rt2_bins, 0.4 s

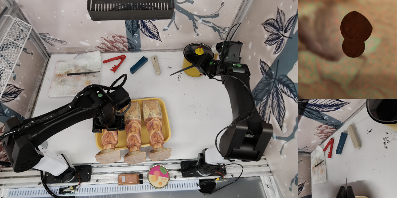R 407 -282 259, 68 44 -58, -19 -67 -72, 1. L 157 104 141, -4 4 -100, 6 -100 -4, 76. Camera -129 -45 883, 50 -3 -86, -4 -100 1

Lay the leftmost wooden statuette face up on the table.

0 128 128 128 128 128 128 255 128 129 127 128 129 129 157
